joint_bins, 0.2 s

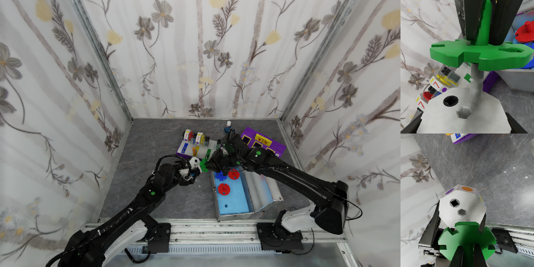R joints 50 82 76 -38 -16 91, 224 31 252, 22 69 -69, -48 -54 -69, 12. L joints -36 48 23 6 8 42, 245 101 200, 68 -65 -33, -68 -39 -62, 75. Camera -127 73 901, 63 -1 -77, -1 -100 1

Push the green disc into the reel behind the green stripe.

128 128 128 128 128 127 0 128 128 128 128 128 128 90
